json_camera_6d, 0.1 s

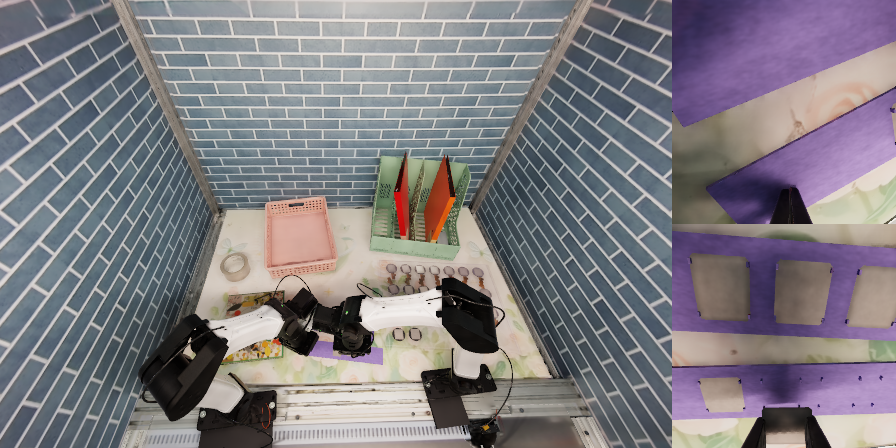R 47 374 810, 2 67 74, 99 6 -9, 23. L -86 380 833, 26 68 69, 85 18 -50, 0. Camera 891, 1 -66 -75
{"right": {"position": [0.047, 0.374, 0.810], "rotation": [0.102, -0.739, 0.666, 0.995, 0.060, -0.086], "gripper": 0.023}, "left": {"position": [-0.086, 0.380, 0.833], "rotation": [0.464, -0.714, 0.524, 0.847, 0.184, -0.500], "gripper": 0.000}}

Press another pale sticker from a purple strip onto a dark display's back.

{"right": {"position": [0.044, 0.368, 0.807], "rotation": [0.103, -0.743, 0.661, 0.995, 0.077, -0.068], "gripper": 0.019}, "left": {"position": [-0.091, 0.385, 0.836], "rotation": [0.466, -0.713, 0.523, 0.848, 0.191, -0.495], "gripper": 0.000}}
